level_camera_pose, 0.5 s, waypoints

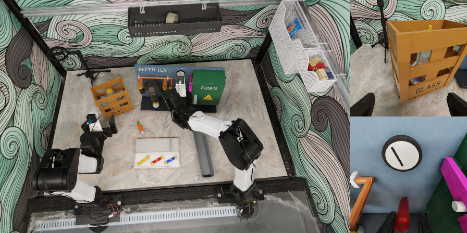R 20 826 563, 8 39 92, 100 -1 -9, 26. L -348 881 447, -4 18 98, 100 -3 5, 95. Camera 992, -1 89 46, 100 1 0
R505707391508539592600499491026 L413720362496518598600497505095

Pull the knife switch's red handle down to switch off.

R504706392505537593600499494007
